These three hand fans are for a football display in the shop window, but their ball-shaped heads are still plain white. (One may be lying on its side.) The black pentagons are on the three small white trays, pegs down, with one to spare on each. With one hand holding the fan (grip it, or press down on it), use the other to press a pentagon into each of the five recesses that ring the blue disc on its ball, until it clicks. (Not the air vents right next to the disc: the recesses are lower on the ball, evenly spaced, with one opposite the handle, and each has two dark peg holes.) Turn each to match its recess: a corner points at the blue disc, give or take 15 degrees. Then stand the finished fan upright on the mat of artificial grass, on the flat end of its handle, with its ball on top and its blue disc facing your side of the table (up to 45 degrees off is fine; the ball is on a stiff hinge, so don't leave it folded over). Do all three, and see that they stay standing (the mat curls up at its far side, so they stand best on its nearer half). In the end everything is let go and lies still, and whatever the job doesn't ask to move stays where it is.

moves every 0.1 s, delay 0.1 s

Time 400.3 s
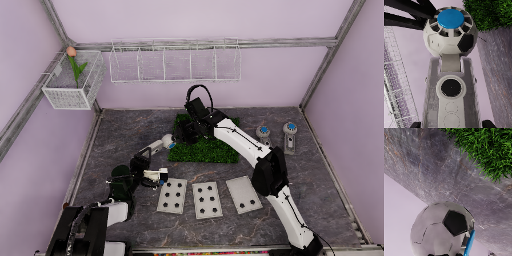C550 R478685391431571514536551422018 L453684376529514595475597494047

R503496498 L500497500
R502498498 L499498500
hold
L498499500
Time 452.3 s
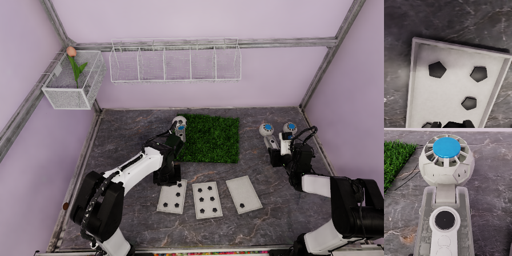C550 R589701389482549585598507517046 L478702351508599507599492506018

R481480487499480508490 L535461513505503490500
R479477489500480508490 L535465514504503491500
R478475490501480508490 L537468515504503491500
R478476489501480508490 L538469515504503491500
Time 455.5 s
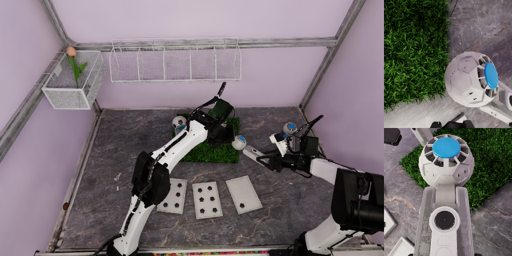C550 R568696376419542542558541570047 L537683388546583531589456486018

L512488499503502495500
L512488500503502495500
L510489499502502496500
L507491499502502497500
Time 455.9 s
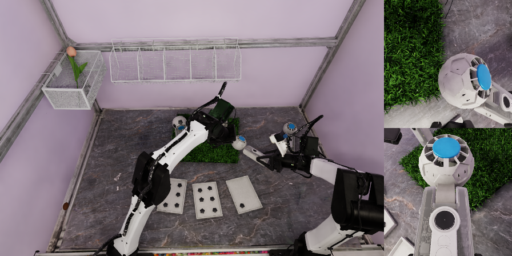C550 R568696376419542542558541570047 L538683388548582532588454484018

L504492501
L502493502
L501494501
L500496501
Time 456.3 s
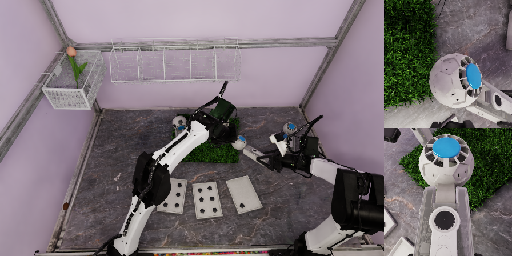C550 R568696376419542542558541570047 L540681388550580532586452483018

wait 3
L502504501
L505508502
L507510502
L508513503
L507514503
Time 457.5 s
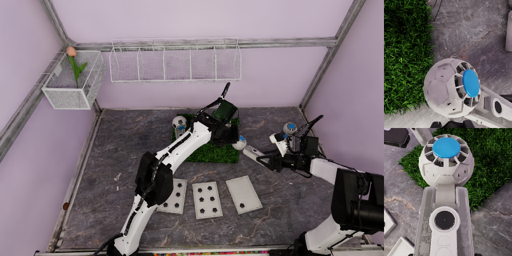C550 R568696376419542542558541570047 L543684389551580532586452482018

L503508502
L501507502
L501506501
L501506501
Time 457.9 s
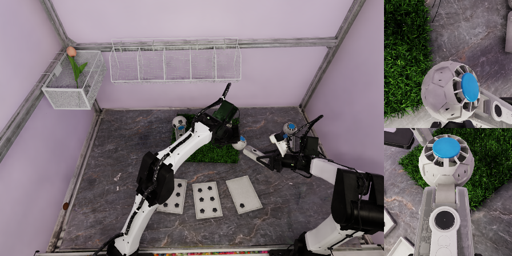C550 R568696376419542542558541570047 L543684389552579532586452482018

L501506501
L500506501
L500505501
L500503501
hold
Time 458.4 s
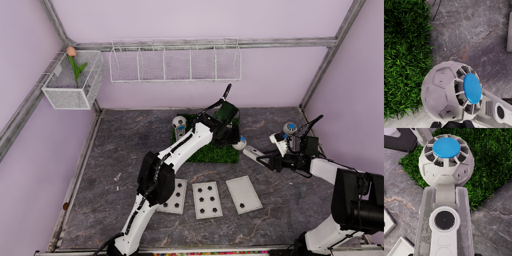C550 R568696376419542542558541570047 L544686389551580532586452482018

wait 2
L500501501
L500502502
L501503502
L502504502
L502504502
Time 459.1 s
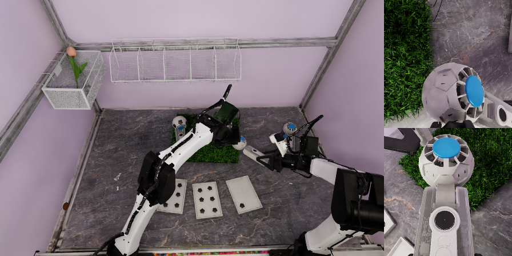C550 R568696376420542542558541570047 L544687390551580532586452482018

L503504502
L503506502
L504507502
L505508503
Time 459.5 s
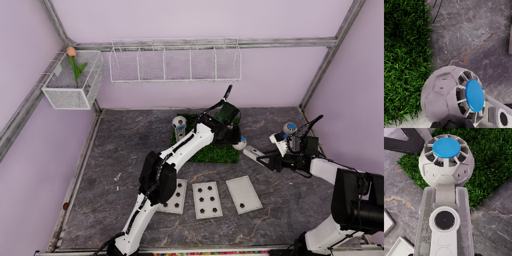C550 R569696376420543542559541570047 L545688390551580532586452482018

R499499499 L506509503
R498498499 L504508502
R497498498 L502508500
R497498498 L501506499
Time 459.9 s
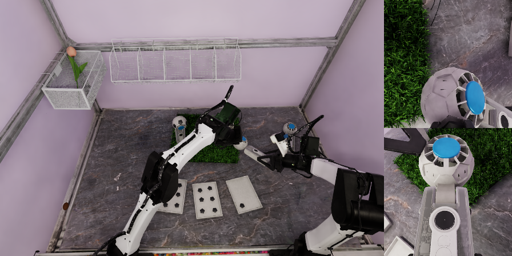C550 R570696377421544543560541569047 L546689391551579533586452482018

R497498498 L500506499
R497498498 L500507499
R497498498 L498504500
R497498498 L495501500
R497498498 L493500499
R497498498 L491500499
R497498498 L491500499
L492498498
R498498499 L493497497
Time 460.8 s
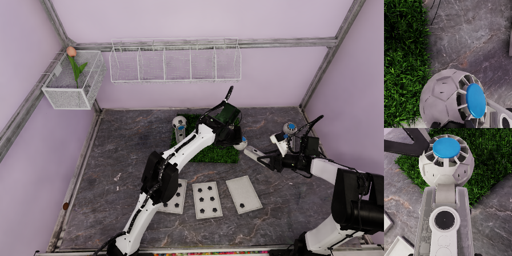C550 R569696376421544543560541569047 L546689391552579533586452482018

R498498499 L493497497
R498498499 L492497497
R499498500 L492497497
R499498500 L493497497
L494497498
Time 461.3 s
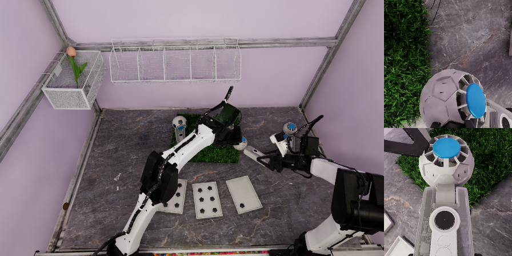C550 R569696376420543542559542569047 L546689391552579533586452482018

L495498498
L495499499
L496500499
L496501500
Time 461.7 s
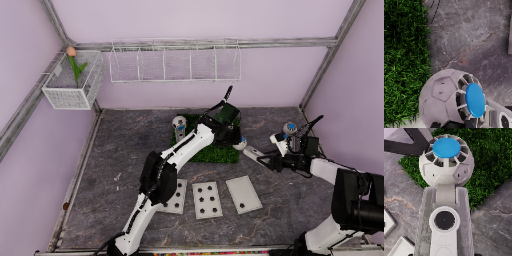C550 R568696376419542542558542570047 L546688391552579532585452481018

R502501501 L497501500
R502501501 L497501500
R502501501 L497501501
R502501501 L498501501
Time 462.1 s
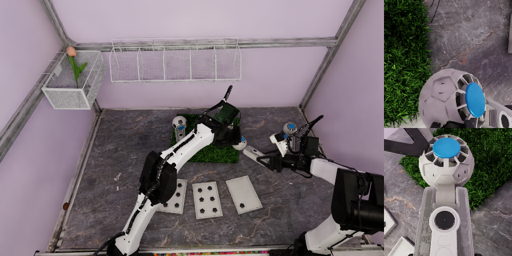C550 R568696376419542542558542570047 L545688390552579532585452481018

R502501501 L498501501
R502501501 L498501501
R502501501 L498501501
R501501501 L498501501
L498501501
L498501501
R502501501 L498501501
R501501501
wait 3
L499500501500499500527
L499499500500499500527
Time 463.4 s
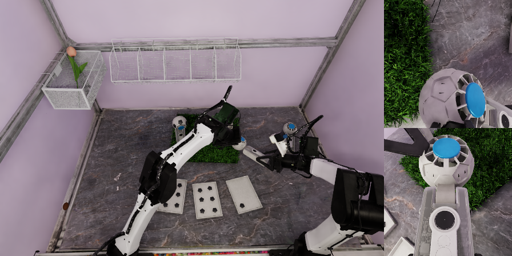C550 R568696376419542542558541570047 L545689390551580532586452482023

L498492497500500499516
R501502499 L501485492
R501502499 L496477489
L492468486
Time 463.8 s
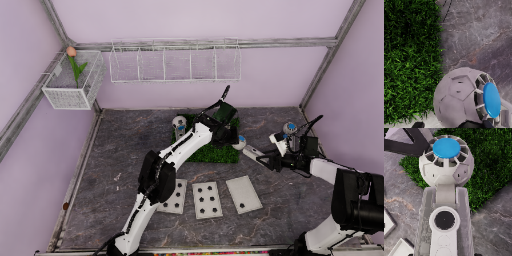C550 R568695376419541542557541571047 L542689391549581532587454484044

R502503500 L484462481499501500500
R504504501498502499490 L477459477496500502500
R503504500 L480459477496500502500
R502504500 L481467473495501501500
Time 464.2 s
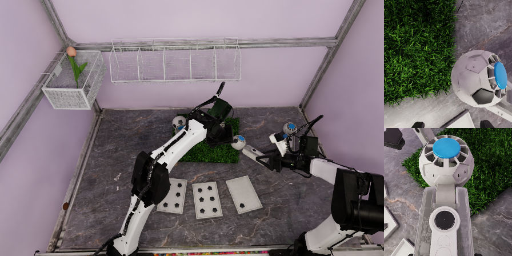C550 R568695376418540541556541572047 L533683386543585529590458489044

R501503500 L479476469495501501500
R500503499 L475484466494501502500
R500502499 L486488475496502500500
R494503497496502498490 L488493478496501500500
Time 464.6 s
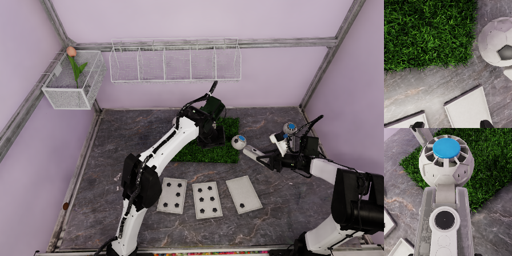C550 R568695376419541542558541571047 L521678377536591522593464495044

R488503495493503497490 L487500477496501500500
R484503493491504496490 L480505472494501502500
R486502494493503497490 L489497480497501499500
R485504493491505496490 L490496483498501498488
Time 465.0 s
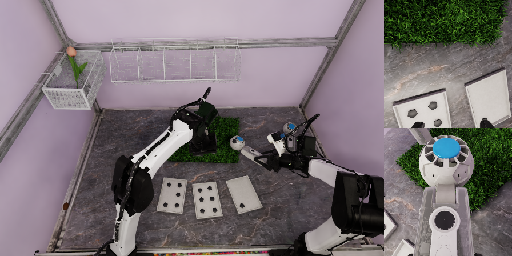C550 R565695375422546542561543567047 L513682371530594515595470499044

R484506491489508495490 L489501481498501499488
R479506488488509494490 L483508475495501501494
R486504492491507496490 L492502483498502499500
R489504494491510496490 L492503484498502499500
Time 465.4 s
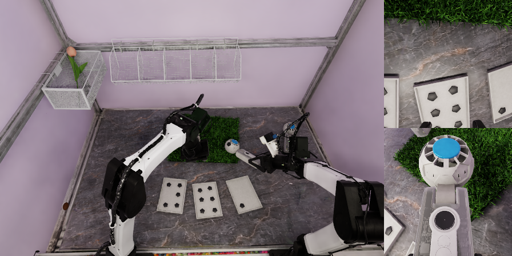C550 R558696372426554540566546560047 L504686363523597508597476504033

R489505493491512495490 L490507483497501500500
R486503490490514494490 L484513478495501501500
R488501493494510496490 L492507486
R492500495494512497490 L492509486498501499500
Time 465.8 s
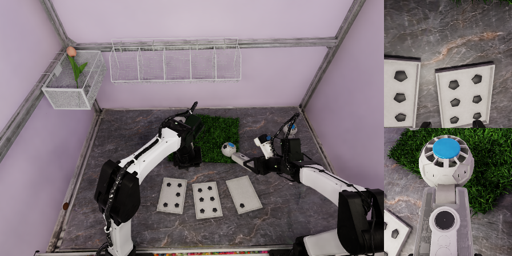C550 R553696368432560541572547550047 L496692357518598501598482507033

R493502493494515497490 L492512485497501500500
R491500491494517496490 L486518480496500501500
R492499494497513497490 L494511488
R496497497498515498490 L495514489498501499500
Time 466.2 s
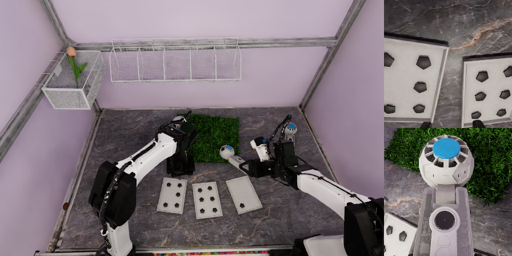C550 R550696365438565544578548540047 L489698351512599495599488510033

R497497496498517498490 L496517491498501499500
R496496494498518499490 L493522488497500501500
R495494497500514500490 L497517491498500500500
R500495500501514500490 L503516497500501498500
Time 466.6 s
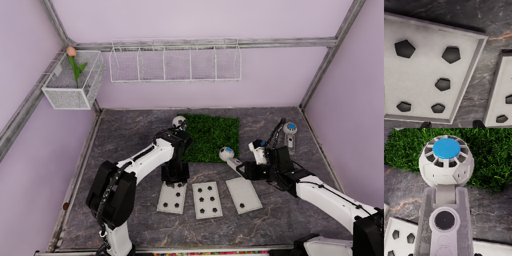C550 R547695361444567548583548528047 L483705346507599488599494512033

R502497501501513500490 L508515501501501497500
R501496500502512500490 L508517502500501497500
R500494500502510501490 L509517502500501498500
R501494502503509501490 L509518501499501498500
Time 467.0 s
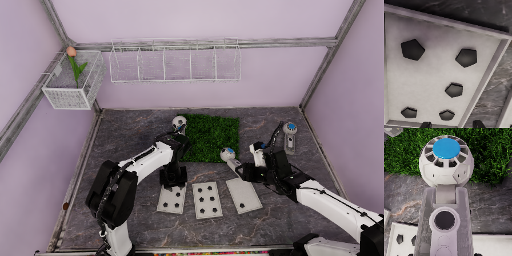C550 R546694359449568553585549518047 L481709345505599487599496513033

R501495503503508500490 L509518500
R501496503503507500490 L510517500498500498500
R500496503503506500490 L510515501
R501495503503506500490 L509515500499500498500
